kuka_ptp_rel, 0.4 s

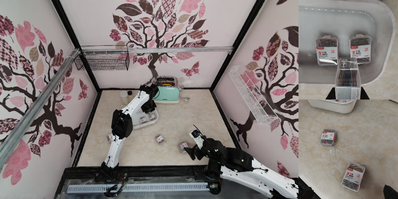R joints 60 23 34 -56 16 17, 126 -179 169, 58 45 -67, 60 -80 -2, 93. L joints -31 130 127 -84 0 -53, 384 68 133, 5 -1 -100, 36 -93 3, 24. Camera -128 62 886, 65 0 -76, -2 -100 -1

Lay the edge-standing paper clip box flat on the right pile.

R: PTP_REL {A1 1.93, A2 -1.46, A3 0.80, A4 0.51, A5 0.48, A6 0.63}
R: GRIP(93.4)
L: PTP_REL {A1 -2.24, A2 0.34, A3 2.44, A4 -2.14, A5 10.86, A6 10.21}
L: GRIP(13.0)
